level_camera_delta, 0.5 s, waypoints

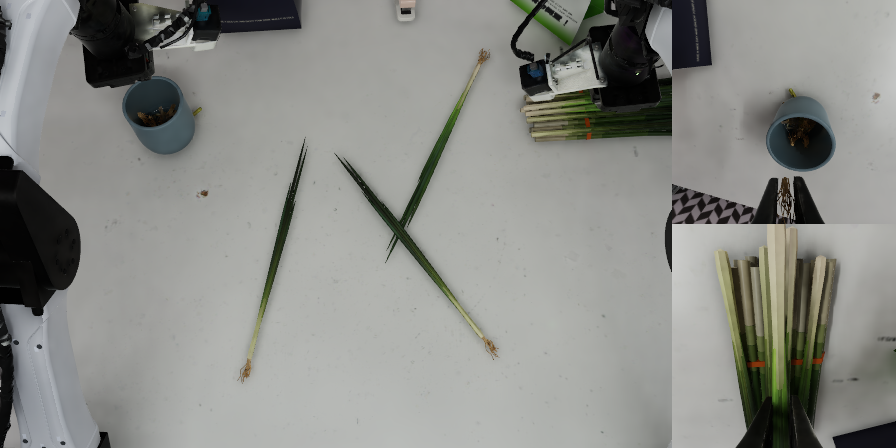R 291 826 475, 4 99 9, -7 -9 99, 8. L -270 733 478, 4 99 16, 16 15 -98, 13. Camera 876, -5 93 35, 100 6 0

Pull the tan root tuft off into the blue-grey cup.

R504503499500500498497 L493503494497500504497
